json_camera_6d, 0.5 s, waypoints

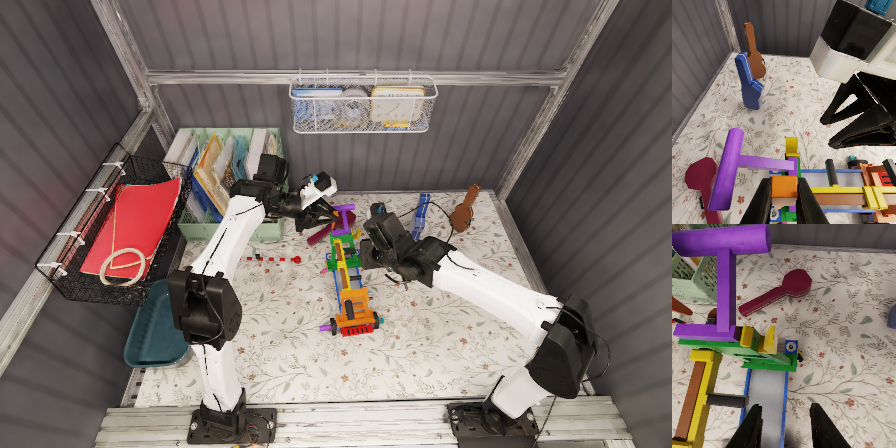R 88 62 823, -25 -6 97, 96 -10 24, 32. L -10 -22 806, 88 18 45, 15 78 -61, 15. Camera 894, 0 -63 -78
{"right": {"position": [0.088, 0.062, 0.823], "rotation": [-0.084, -0.993, -0.087, 0.965, -0.103, 0.243], "gripper": 0.032}, "left": {"position": [-0.010, -0.022, 0.806], "rotation": [0.458, -0.596, -0.659, 0.146, 0.782, -0.606], "gripper": 0.015}}

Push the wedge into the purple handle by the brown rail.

{"right": {"position": [0.088, 0.061, 0.823], "rotation": [-0.085, -0.993, -0.085, 0.966, -0.103, 0.237], "gripper": 0.032}, "left": {"position": [-0.010, -0.021, 0.811], "rotation": [0.466, -0.600, -0.650, 0.156, 0.779, -0.607], "gripper": 0.000}}
